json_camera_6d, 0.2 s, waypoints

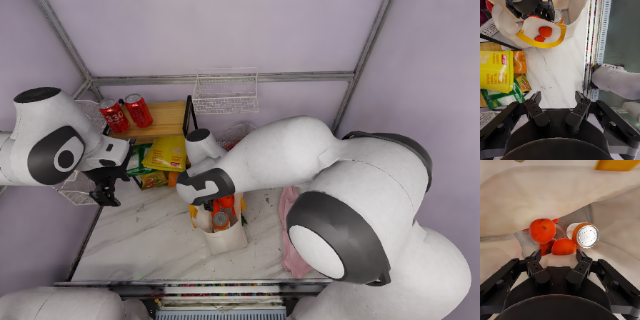R -105 154 837, 4 69 73, -8 73 -68, 77. L -351 91 635, 2 63 77, 0 77 -63, 76. Camera 881, -2 -63 -77
{"right": {"position": [-0.105, 0.154, 0.837], "rotation": [0.996, 0.034, -0.084, -0.083, 0.726, -0.683], "gripper": 0.077}, "left": {"position": [-0.351, 0.091, 0.635], "rotation": [1.000, -0.016, -0.017, 0.001, 0.773, -0.634], "gripper": 0.076}}

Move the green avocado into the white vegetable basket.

{"right": {"position": [-0.103, 0.155, 0.838], "rotation": [0.996, 0.035, -0.086, -0.085, 0.723, -0.686], "gripper": 0.077}, "left": {"position": [-0.351, 0.091, 0.635], "rotation": [1.000, -0.016, -0.017, 0.001, 0.773, -0.634], "gripper": 0.077}}
